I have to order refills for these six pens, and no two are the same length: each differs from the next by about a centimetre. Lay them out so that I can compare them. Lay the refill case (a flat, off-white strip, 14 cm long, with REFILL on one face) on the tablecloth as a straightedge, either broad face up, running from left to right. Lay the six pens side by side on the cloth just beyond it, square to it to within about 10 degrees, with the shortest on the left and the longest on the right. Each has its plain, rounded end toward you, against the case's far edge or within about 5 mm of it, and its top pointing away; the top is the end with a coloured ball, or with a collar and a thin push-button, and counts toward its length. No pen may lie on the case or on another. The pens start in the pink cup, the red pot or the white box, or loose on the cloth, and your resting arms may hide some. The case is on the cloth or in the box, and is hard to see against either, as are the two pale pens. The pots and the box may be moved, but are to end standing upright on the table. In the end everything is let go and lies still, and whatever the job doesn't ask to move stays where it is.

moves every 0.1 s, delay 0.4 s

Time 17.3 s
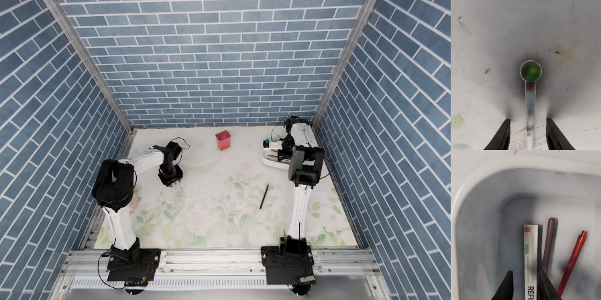C552 R566711398480598501516502599025 L429718366500600499581501558040

R501510500
R500510500
R501509499
R501506499
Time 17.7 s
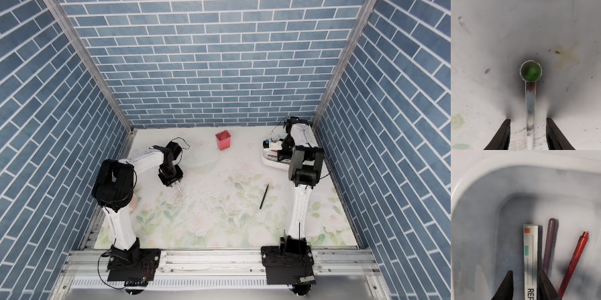C552 R566711399480598502516502599025 L429718366500600499581501558040

R502502500
hold
hold
hold
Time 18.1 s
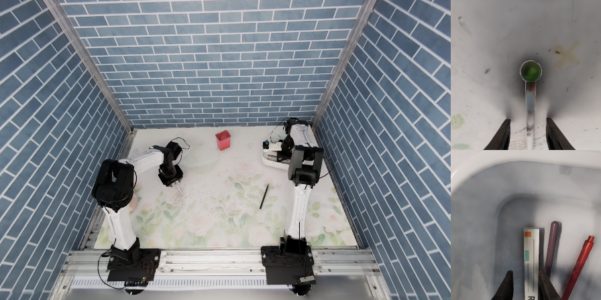C552 R566714398479598500515503599025 L429718366500600499581501558040

hold
R501500503501500500500
R501500505502500501500
R501502505
R501503505
R501505504
R500507503
